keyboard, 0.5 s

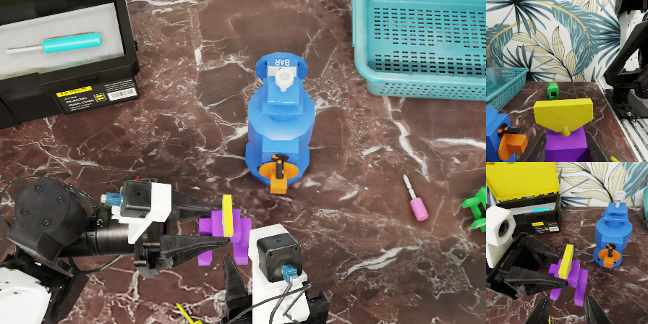R -5 602 153, -32 38 87, 95 17 27, 35. L -39 652 210, 100 -3 3, 3 0 -100, 32. Camera 857, -1 91 41, 100 1 0

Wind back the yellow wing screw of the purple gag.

R> x1 L> d1 x32
